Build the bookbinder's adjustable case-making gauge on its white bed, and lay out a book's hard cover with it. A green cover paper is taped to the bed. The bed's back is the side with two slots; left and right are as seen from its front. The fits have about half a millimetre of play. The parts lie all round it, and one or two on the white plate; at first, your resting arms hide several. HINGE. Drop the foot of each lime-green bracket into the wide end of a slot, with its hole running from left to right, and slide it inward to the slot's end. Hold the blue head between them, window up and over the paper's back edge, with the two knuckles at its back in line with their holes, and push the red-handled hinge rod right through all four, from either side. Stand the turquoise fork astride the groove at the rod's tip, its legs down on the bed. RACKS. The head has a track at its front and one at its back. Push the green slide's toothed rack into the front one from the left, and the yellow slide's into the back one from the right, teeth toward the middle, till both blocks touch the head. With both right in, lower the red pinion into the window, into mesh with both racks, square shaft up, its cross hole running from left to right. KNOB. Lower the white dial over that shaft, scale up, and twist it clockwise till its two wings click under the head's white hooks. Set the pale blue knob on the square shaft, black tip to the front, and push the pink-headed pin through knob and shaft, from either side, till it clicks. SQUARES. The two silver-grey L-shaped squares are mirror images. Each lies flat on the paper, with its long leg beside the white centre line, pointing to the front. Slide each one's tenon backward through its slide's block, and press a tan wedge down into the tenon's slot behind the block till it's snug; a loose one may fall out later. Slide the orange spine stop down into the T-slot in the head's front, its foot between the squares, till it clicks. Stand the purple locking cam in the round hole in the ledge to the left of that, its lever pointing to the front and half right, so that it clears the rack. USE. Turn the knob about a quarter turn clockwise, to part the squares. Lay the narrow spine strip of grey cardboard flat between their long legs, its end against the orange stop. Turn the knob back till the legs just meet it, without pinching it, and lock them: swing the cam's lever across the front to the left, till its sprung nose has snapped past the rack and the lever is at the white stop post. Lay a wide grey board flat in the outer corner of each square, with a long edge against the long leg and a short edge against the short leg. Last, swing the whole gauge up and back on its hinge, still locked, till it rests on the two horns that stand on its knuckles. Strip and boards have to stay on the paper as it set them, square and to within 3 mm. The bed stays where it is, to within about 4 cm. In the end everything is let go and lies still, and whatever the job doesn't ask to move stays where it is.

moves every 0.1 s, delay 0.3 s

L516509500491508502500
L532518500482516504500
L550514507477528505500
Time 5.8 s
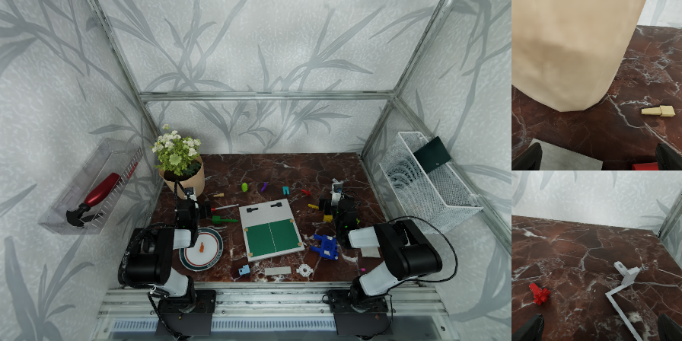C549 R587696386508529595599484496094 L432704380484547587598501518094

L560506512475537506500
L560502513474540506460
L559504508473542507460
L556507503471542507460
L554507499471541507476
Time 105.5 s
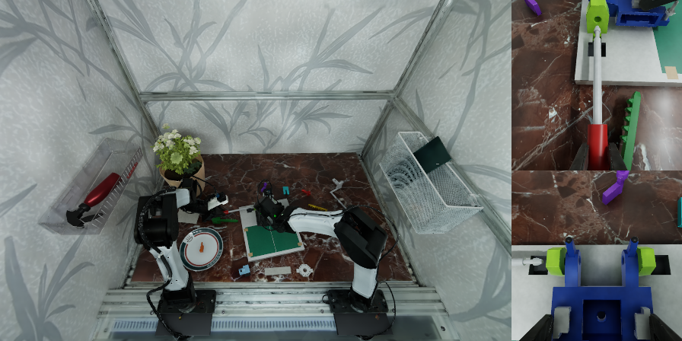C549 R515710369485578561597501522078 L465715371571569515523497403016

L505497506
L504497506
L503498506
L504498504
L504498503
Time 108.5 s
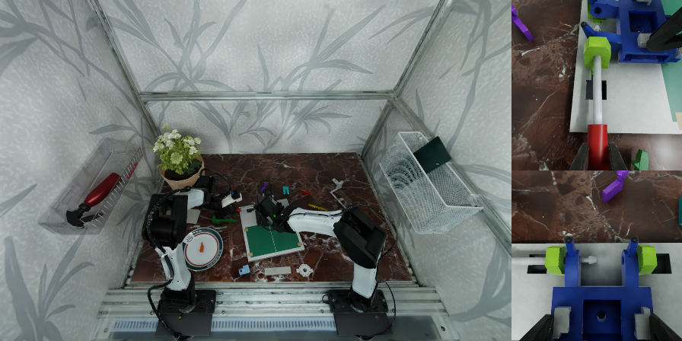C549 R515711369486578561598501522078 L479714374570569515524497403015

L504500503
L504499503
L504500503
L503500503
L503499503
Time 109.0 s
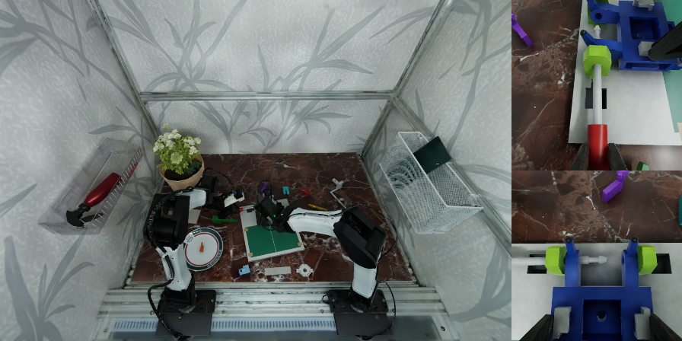C549 R515711369486578561598501522078 L481714375570569515524497403016

L503500503
L502500502
hold
hold
hold
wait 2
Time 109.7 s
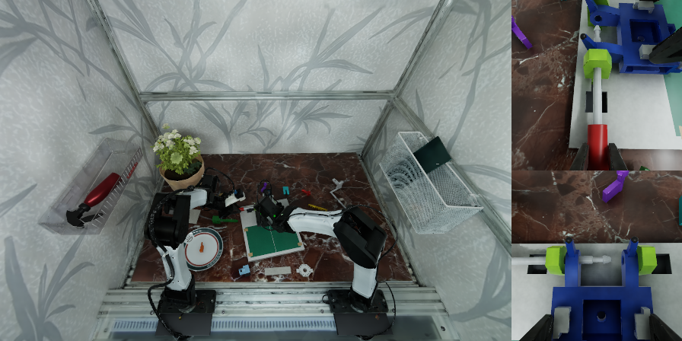C549 R515711369486578561598501522078 L482714375571569515524497403016

L504499501
L507499503
L510499504
L512499504
L511499503
L509499502501500501490
L506499502
L504499501
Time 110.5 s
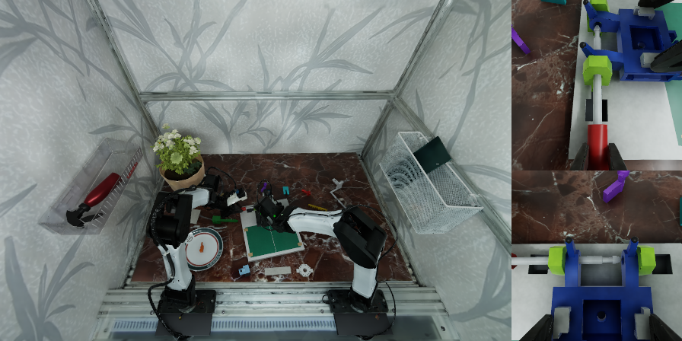C549 R514710369485578561598501522078 L484715376571569514523496403016

L503499501
L502499501
L502499501
L502499501
hold
hold
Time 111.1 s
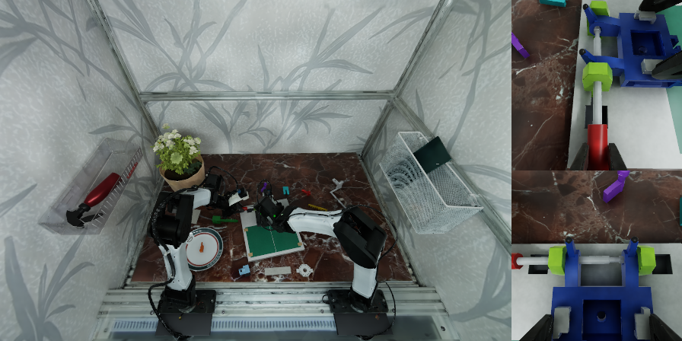C549 R514710369485578561598501522078 L486714376571569514523496403016

hold
R500500499500500499514
R500500499500500500513
R500500499500500500512
hold
R502500500 L497500500
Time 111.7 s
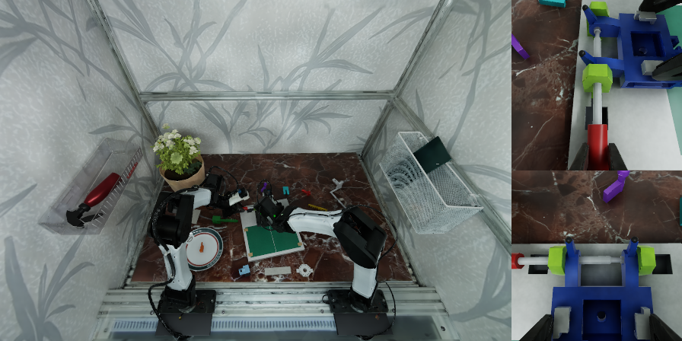C549 R514711369485578561597501522083 L486714376571569514523497403016

R502500500 L497500500
R502500500 L497500500
R502500500
R502500501
R502500501
R502500501
R502500501
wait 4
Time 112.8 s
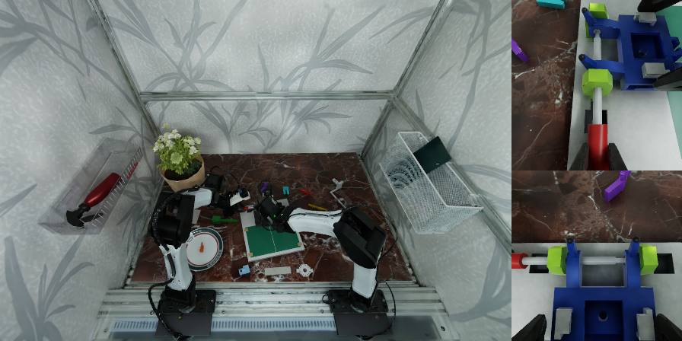C549 R514711369485578560597502522089 L487714376571569514523497403016

R502498497500500499500
R504496494499501498500
R503490492498499498500
R502484490498498498500
R499477488498489498500
R494471489499481498500
R493469495500467499500
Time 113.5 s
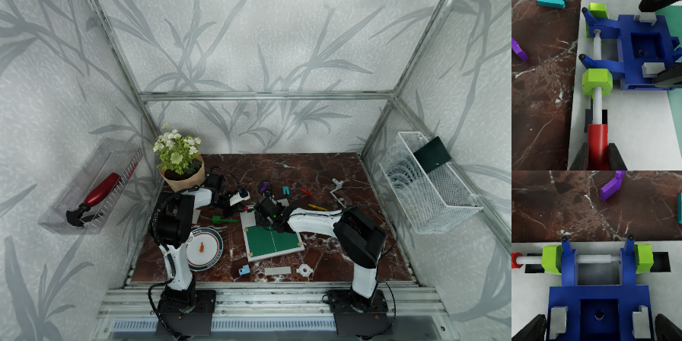C549 R515711368487579560598500521089 L486714376571569515523497403016

R496473501500456500500
R505483506499450499500
R507490508499447499500
R505494504498445499460
R503495500498443500460
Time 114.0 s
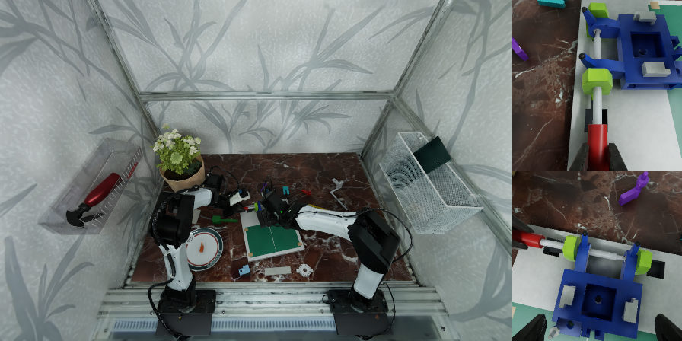C549 R517705368475581553589497546089 L486714376571569515523497403016

R503495498496443500460
R503497500496444500464
R505500498494444500473
R508503495493445500490
R507504499493447501500
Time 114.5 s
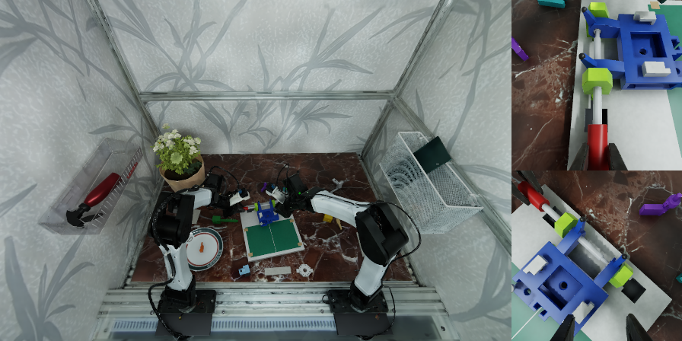C549 R525705375457585531552496585034 L486715376571569515523497403016

R507505502494450502500
R500513504495459503500
R494520504496469503500
R489520495495481504500
R487516490495490505500
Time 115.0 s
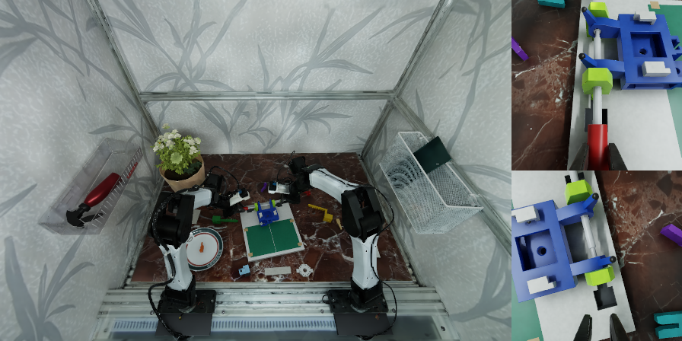C549 R530709387453588500493496600015 L486715376571569515523497403016

R488504488495495505500
R488498489496496506500
R488497489496497506500
R489497489495497506500
R489498489495497505500
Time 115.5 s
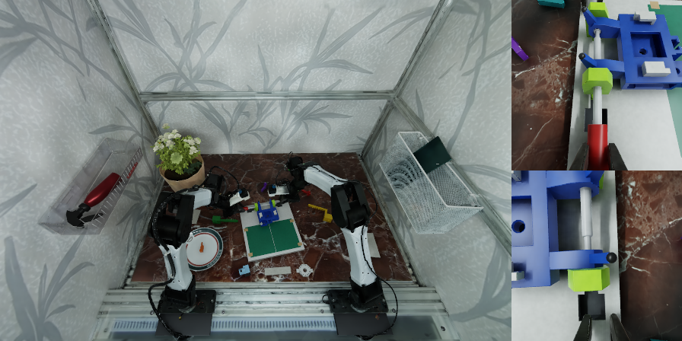C549 R529716388455589493481498598015 L486714376571569515523497403016

R490497488495497505500
R491498490496497505500
R494499492496498503500
R497500495497499502500
R500500497
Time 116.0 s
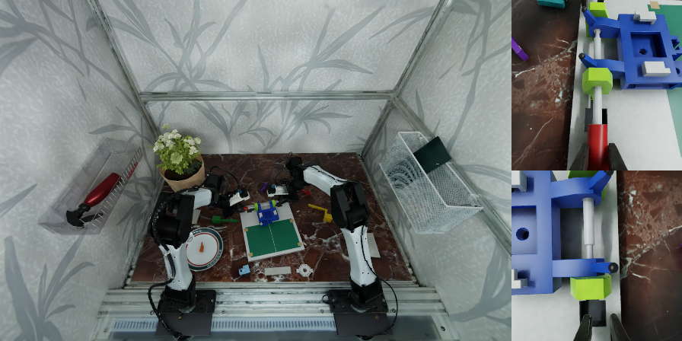C549 R527716387452587492480498598015 L486714376571569515523497403016

hold
hold
R500499502
R500499502
R500499502
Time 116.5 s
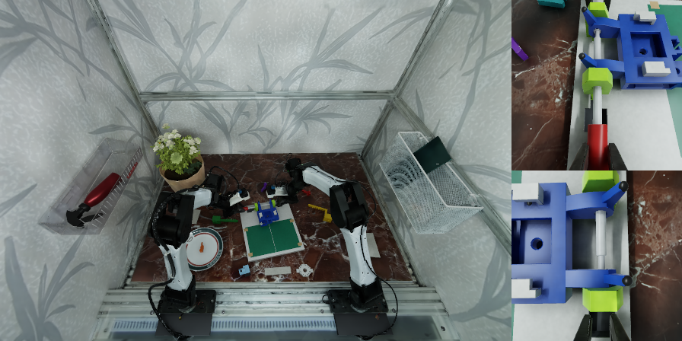C549 R526716385450586488478501598015 L486714376571569515523497403016

R500499502
R500499502
R500499502
R500499502
R497499502
R494499502
R490499500
R488500498
R490501498
R493501499500500500500
R497501502
R497502501
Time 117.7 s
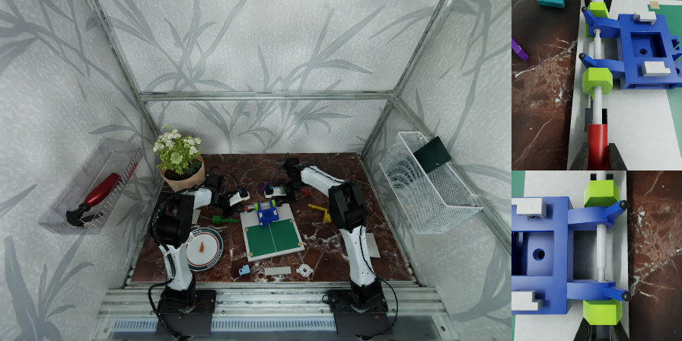C549 R523715384450586488477500597015 L486714376571569515523497403016

R497502501
R497502501
R497502501
R497502501
R498501500
R498501499
R498500499
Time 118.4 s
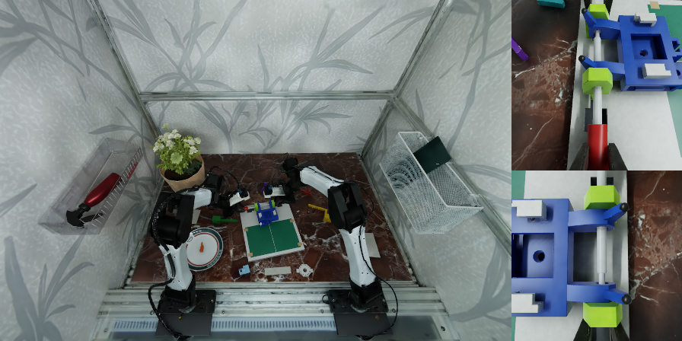C549 R523715385450586488477500597015 L486714376571569515523497403016

R498500499
R498500499
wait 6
L502499501500500499490
L504498502501500498490
L505499503502500497490
L506499503502500497490
L506499503501499497490
L507499503
L509499504
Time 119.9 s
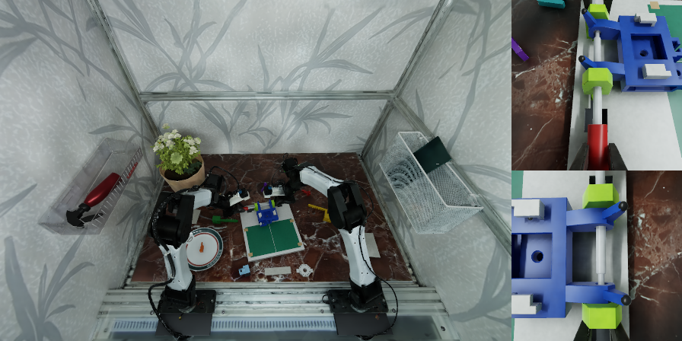C549 R523716385451586488478501598015 L486715376571569515523498403016

L510499504
L511499505
L511499505
L514498506
L518498507501500500490
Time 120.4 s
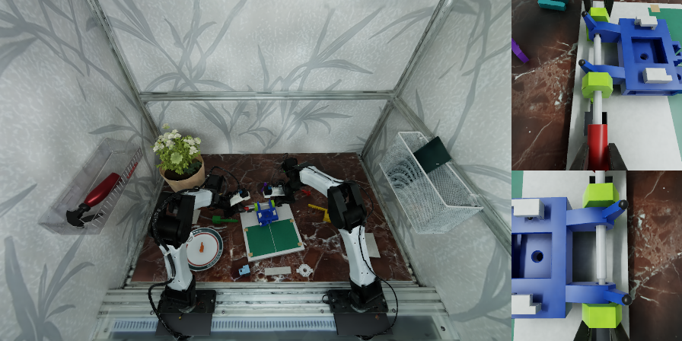C549 R523716385451586488478501597015 L487715376571568515524497403015

L522497508
L525497508
L524497508502501499490
L522497506
L521497506
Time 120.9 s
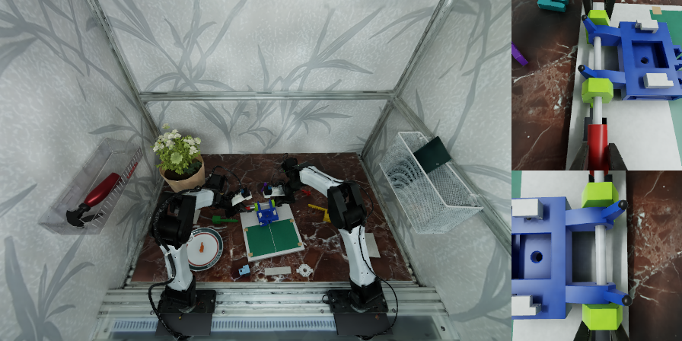C549 R523716385451587489478500598015 L489714377570569516524497403016

L520497506
L520497506
L520497506
L519497506
L519497506
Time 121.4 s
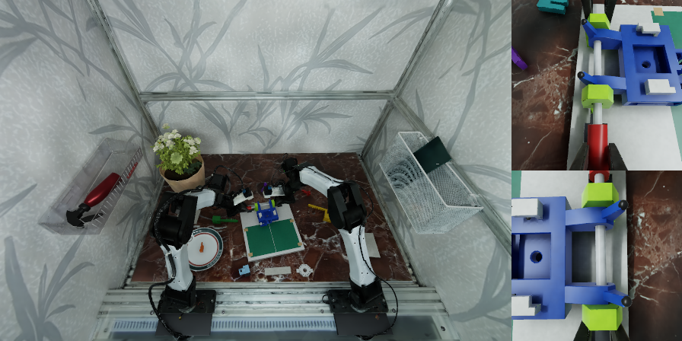C549 R523716385451587489478500597015 L490714377570570516524498403015

L519497506
L519497506
L518497506501502498490
L519497506501502498490
L518497506501502498490
L518497506501502498490
L518497506501502497490
L519497506501502497490
L518497506501502497490
L516498505501502498490
L511498503
L499499500
L494499499
L491499498500501498490
L489500497
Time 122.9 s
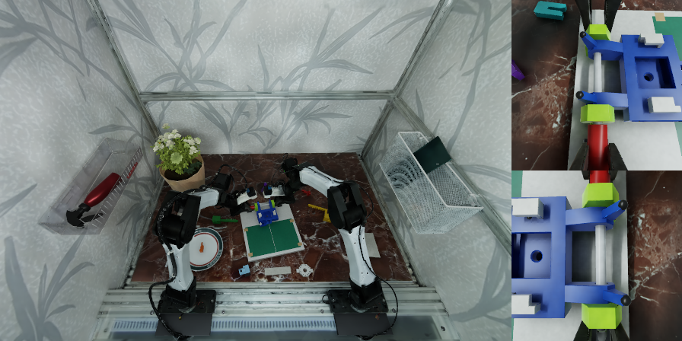C549 R523716385451586488478500597015 L494714378570570516523499403016

L486499500501500498490
L485499502503500499490
L487500501507500500490
L489500499512500501490
L490501495504499500490
L489502490495499500490
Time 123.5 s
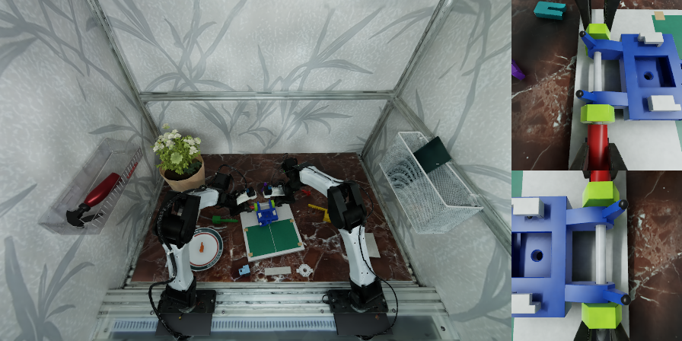C549 R523716385451586488478501597015 L493715378570570516522500403016

L489502490488500499490
L490502489484500498490
L491501493483500497490
L492500498484500496490
L493499502494499497490
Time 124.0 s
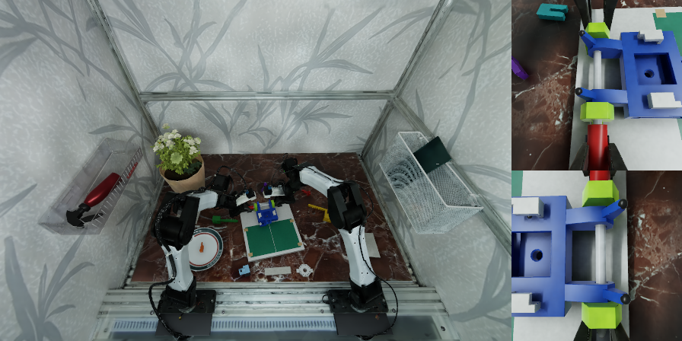C549 R523716385451586488478501597015 L493714378570570518523502403016

L494497506505499499490
L494497507511498501490
L493496508515498502490
L493497503515498503490
L493499499514498503490
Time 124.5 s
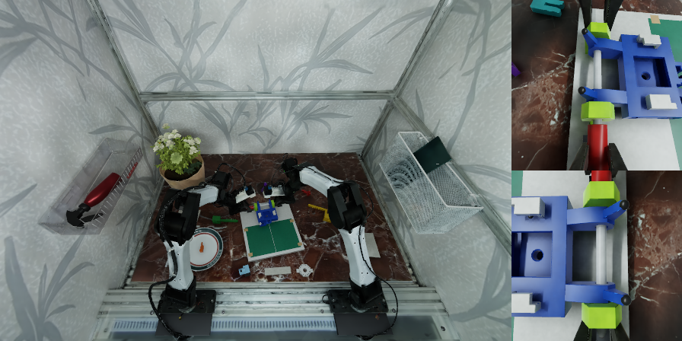C549 R523716385451586488478501597015 L493715378572569511522493403016

L493500494503499501490
L492502490493499500490
L492501494488499498490
L493501498487499498490
L494501499492500498490
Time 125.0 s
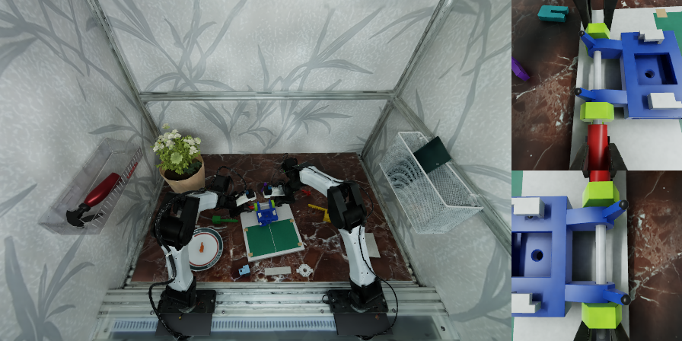C549 R523716385451586488478501597015 L493715378570569520523504403016

L494500500498500499490
L493500500
L493500500
L493501500
L493501499
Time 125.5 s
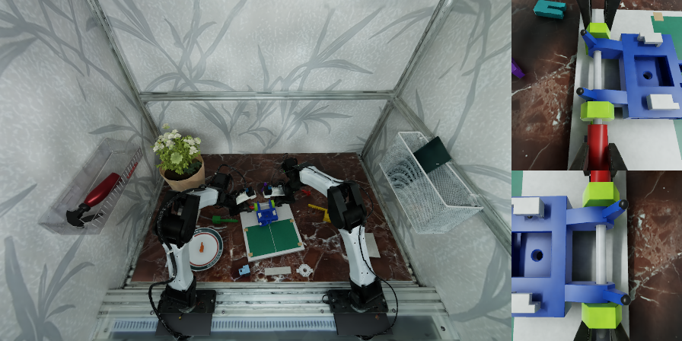C549 R523716385451586488478501597015 L493714378570570515523497403016

L493500500
L494500499
L496500498
L496500498
L497500499
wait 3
L503498500
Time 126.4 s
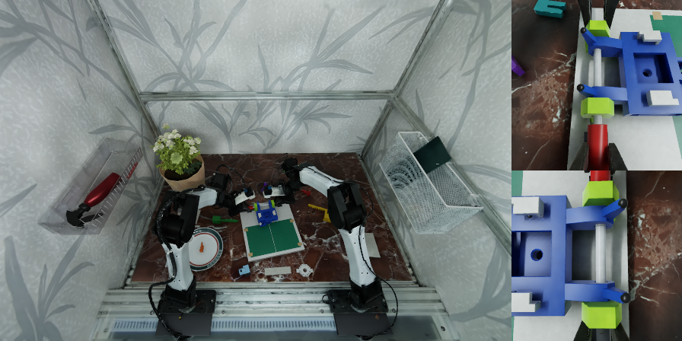C549 R523716385451586488478501597015 L492715377571569514523497403016

L507497501501500499490
L510496502
L511495503502500498490
L512495503
L513495503
L513495503
L513495503
L512495503
L512495503
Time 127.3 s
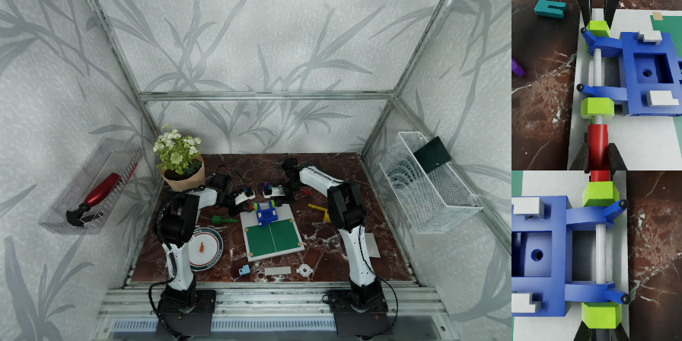C549 R523716385451586488478501597015 L492715378571569515523497403016

L512495503
L511495503
L508495503
L505495502
L505496502
L505496502
L505496502
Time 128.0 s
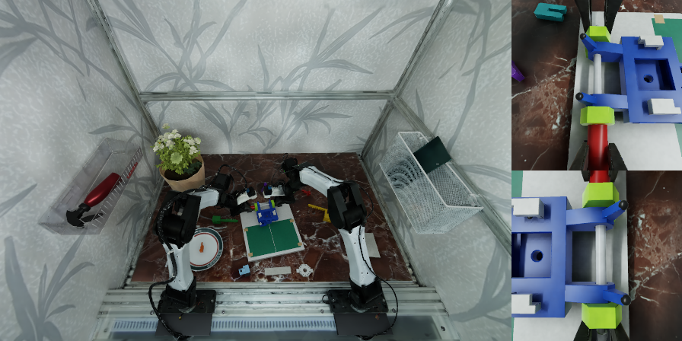C549 R523716385451586488478500597015 L494714378571569516523498403016

L504496502
L504496502
L504496502
L504496502
L504496502
L504496502
L506495502501502497490
L508494502502503497490
L508494502502503497490
L508494502502503497490
L508494502502503497490
L508494502502503497490
L508494502502503497490
L508493502502503497490
L508494502502503497490
L508494502502503497490
L508494502502503497490
L508494502502503497490
L508494502502503497490
L508494502502503497490
L508494502502503497490
R504500500 L504497501501501499490
R507499501 L500500500500500500490
R509498501 L501499500
R511497502
R510497503 L501499500500501499527
R510498504 L501499500500501500527
R510498504 L500500500500500500522
R510498504 L489505504500497504500
R509498505 L486505505500497504500
R509499505 L488505504500497504500
R510499505 L489505504500497504500
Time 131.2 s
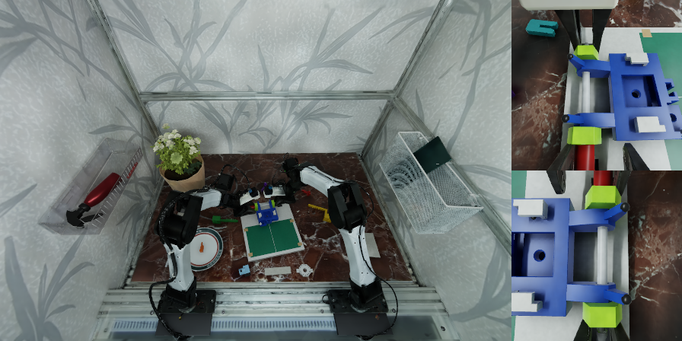C549 R523715385449585487477501597015 L498713376574566513520497402041

R509499505501502498500 L491505503500498504500
R509500505501502497500 L493505501500499504500
R509500505501502497500 L496504500
R508500504501502497500 L497503499
R507500504502502497500 L499502500
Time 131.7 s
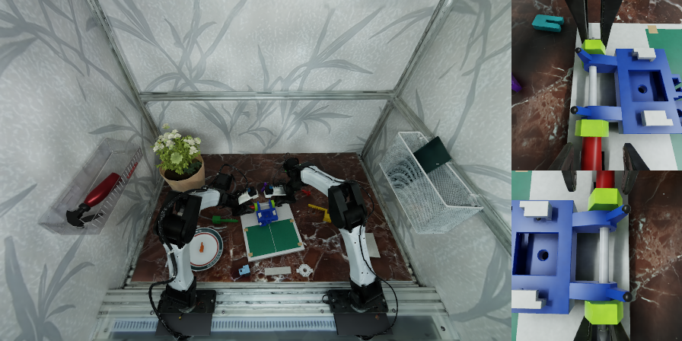C549 R523715384448584487476501597015 L496713378572567515522498402041

R506500505502502497500
R506500504502501497500
R505500504502501497500
R504500503502501498500
R502499502
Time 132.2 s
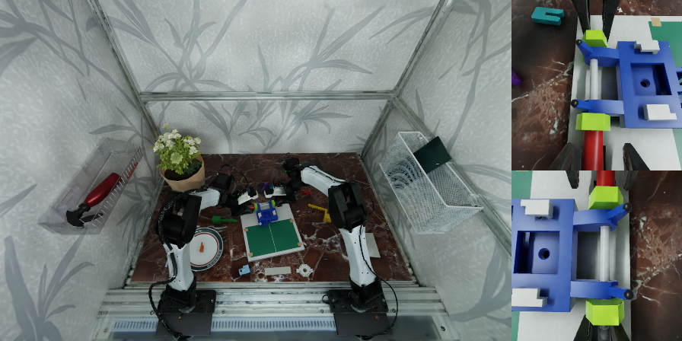C549 R523715384449585487477501597015 L495714378571569515522499402041

R501499501
R500498501
R500498501
R499498500
hold
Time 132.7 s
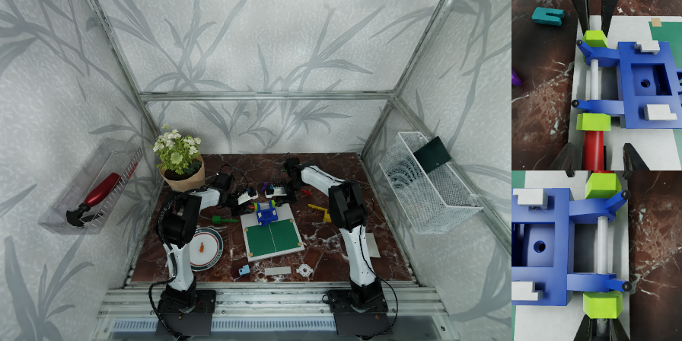C549 R525716385450586488477501597015 L495714378571569515522499402041

hold
R500502499
R500502499
R500502499
hold
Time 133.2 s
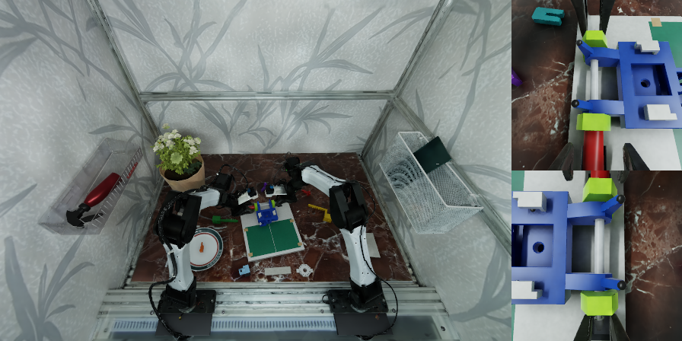C549 R524715386450586489477499597015 L495714378571569515522499402041

L499498498499500500500
L497495496497500500500
R500501498 L494490494497499500500
R500501498499500500500 L492485494496499500500
R503499497498499499500 L487477492494494502500
R505495498 L484470492493490504500
R508490500 L467467483489477509500
R510485504500501500500 L451469475484465514500
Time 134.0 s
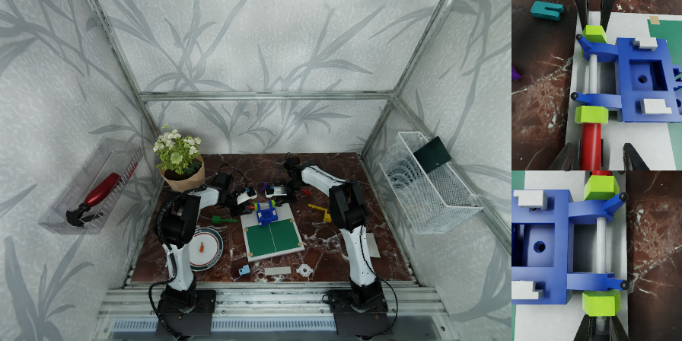C549 R525715385450586489477500597015 L494713377570570513523495403041

R510481510502506501500 L441478466480458516500
R508479513503510501500 L439489460478456517500
R506478515504517501500 L442498458476456518519
R505482516503523501500 L443502457475456518519
R508486518502533501500 L444501457476456518511
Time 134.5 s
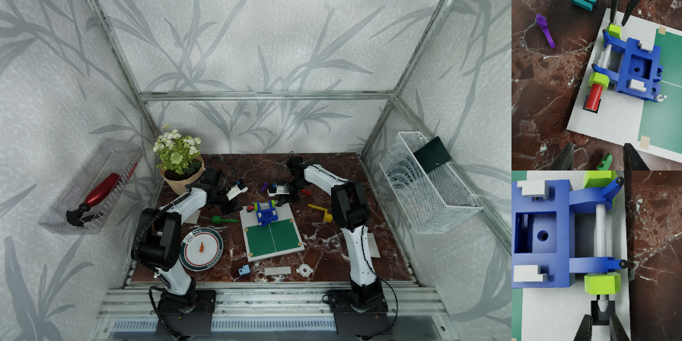C549 R529712386450586489483502598015 L479697370554580527557489418041

R510487523502541501500 L443499456477456518500
R511486525502546501500 L443497455478457518500
R509484527504548501500 L443493455479458518500
R509486528504549501533 L445488460482462517500
R509488527504550501533 L447484464485466516500
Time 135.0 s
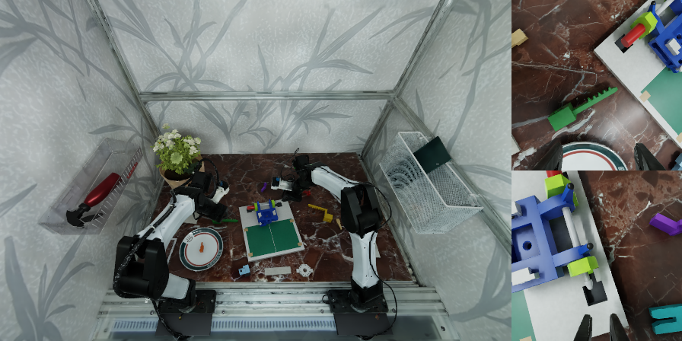C549 R533708388450587507520503598015 L460694357524594524591487459059

R508491525503549501518 L456486471490474512500
R507491523504549501500 L464489476493481509500
R508492523504549500500 L477493484496489506500
R509492523505549500500 L487495492499494504500
R509494523505549500500 L493496496500497503500
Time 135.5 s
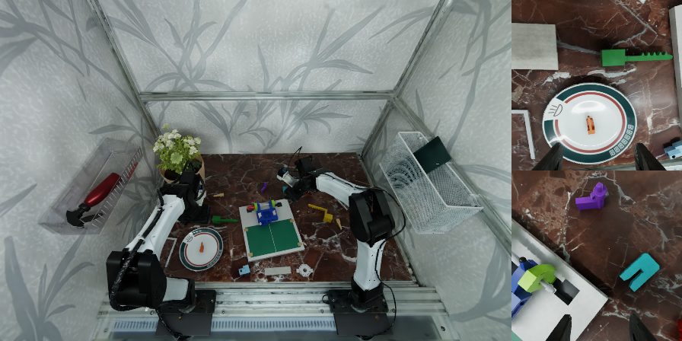C549 R538707393462588530567503574047 L445690348504599515600496495059

R508497523505548500500 L495497497500498503500
R503501524506542500500 L495497497500498503500
R498507524506536500500 L495497497500498503500
R497518517503522499500 L495497496500498503500
R496523513502510498500 L495498496500498503500
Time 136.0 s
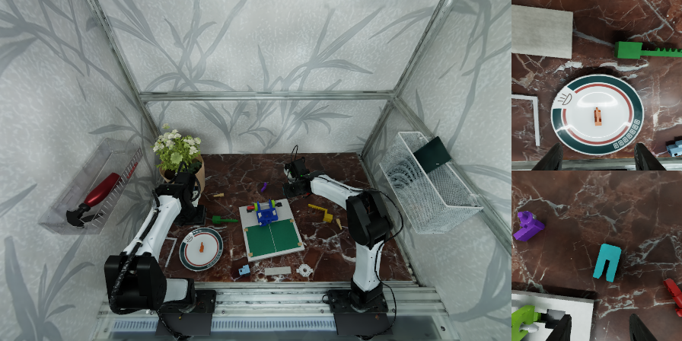C549 R541705398487587547597503523047 L442689346502599513600498501059

R497516511502504497500 L495498497
R496508512503502498500 L497498498
R496503512504501498500 L498500498
R495501512505501498500
R495501512505501498500
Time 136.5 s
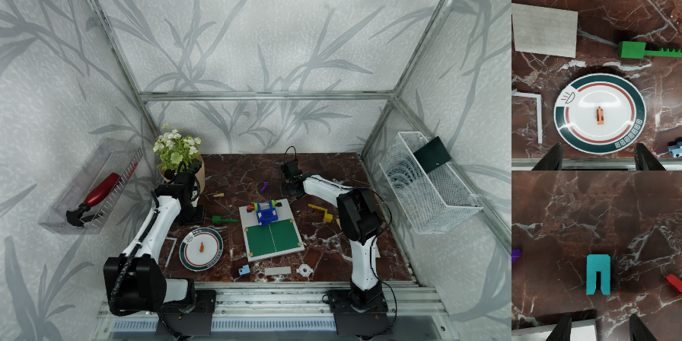C549 R541711400495588547600502507047 L441688345500599513600500502059

R496501512505501498500
R495501510504500499500
R496500506
R497499503
R499499502
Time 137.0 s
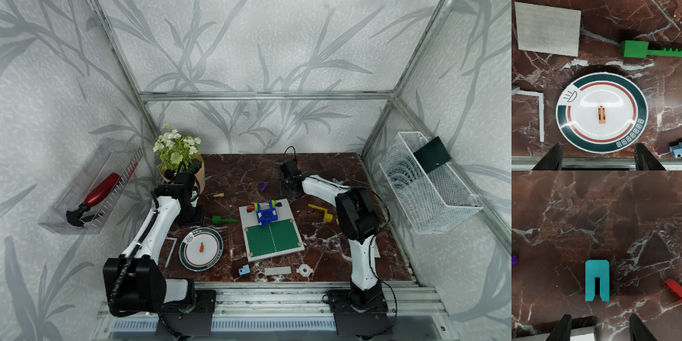C549 R541711402496587549600501506047 L441688345499599513600501503059

hold
hold
hold
hold
R500505502
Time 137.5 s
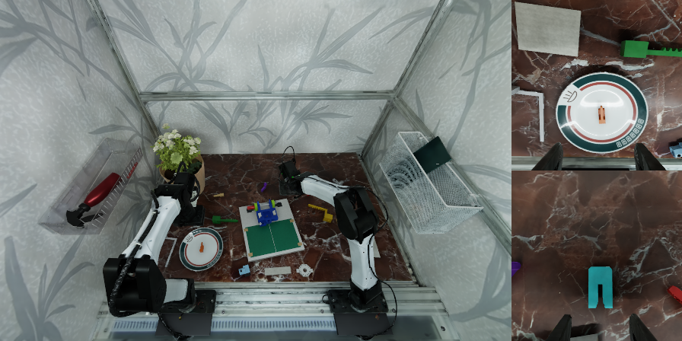C549 R540711403496586551600501506047 L441688345499599513600501503059

R499508506501500501500
R500515508
R501520509
R503520508
R503520506499500500500
R504516503
R506513502498500499500
R506507502
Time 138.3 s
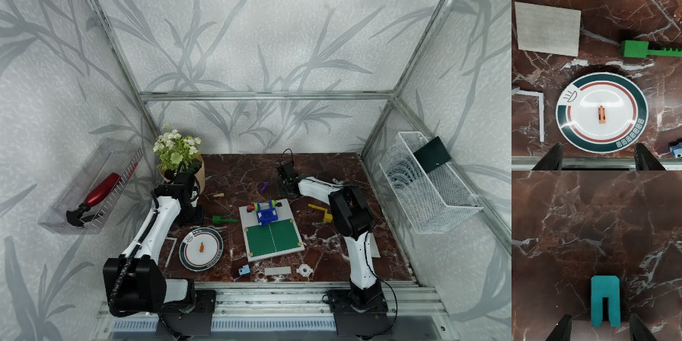C549 R538717405496585552600501506047 L441688345499599513600501503059

R506504502
R505501502
R505500502
R505500502
R505501501
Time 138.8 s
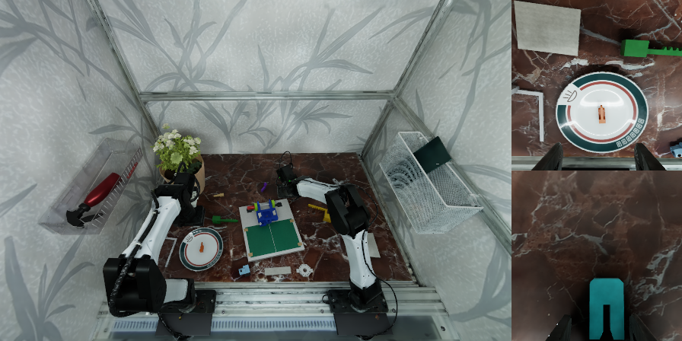C549 R538721406497586551600500507047 L441688345499599513600501503059

R505501501
R503501500
hold
R499501498
R499501498
R499501498
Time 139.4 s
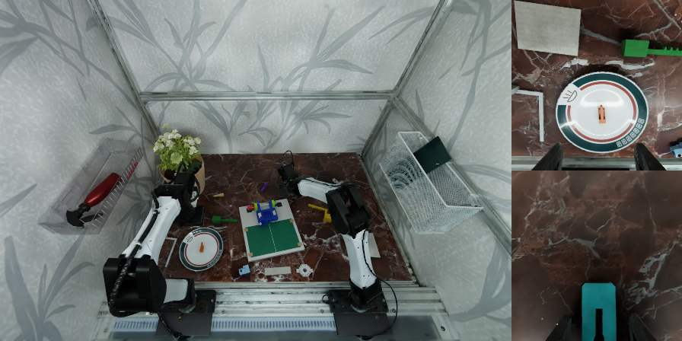C549 R540721406497586551600500506047 L441688345499599513600501503059

R499501498
R499501498
hold
R499501498
R498501497
R498501497
R499501498
R500501498
R500501498
R500501498
R500501498
R500501498
R500501498
R500501498
R500501498
R500501498
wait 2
R500501498500500500460
R500501499500500500460
R500500500500500500472
